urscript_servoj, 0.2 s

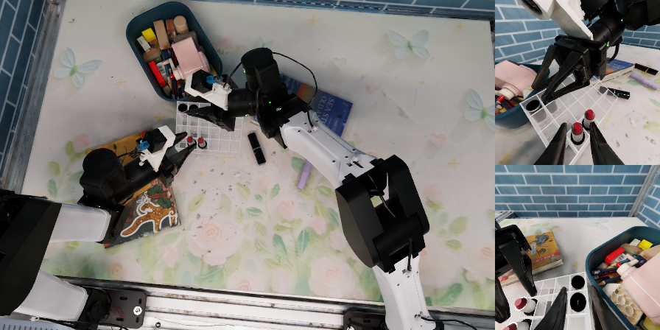R joints 35 141 103 5 -50 -27, 428 145 84, 1 94 -35, 100 -1 1, 27. L joints -9 107 19 71 35 11, 349 152 70, 68 -69 -25, -71 -70 -1, 27. Camera 152 5 750, 23 2 -97, 9 -100 0
servoj([0.6095, 2.4548, 1.7900, 0.0890, -0.8674, -0.4794]) # right
rq_move(177) # right
servoj([-0.1495, 1.8726, 0.3371, 1.2310, 0.6133, 0.1873]) # left
rq_move(179) # left

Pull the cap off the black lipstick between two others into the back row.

servoj([0.6087, 2.4063, 1.8190, 0.0161, -0.8732, -0.4782]) # right
rq_move(178) # right
servoj([-0.1177, 1.5818, 0.3535, 0.8544, 0.6372, 0.2301]) # left
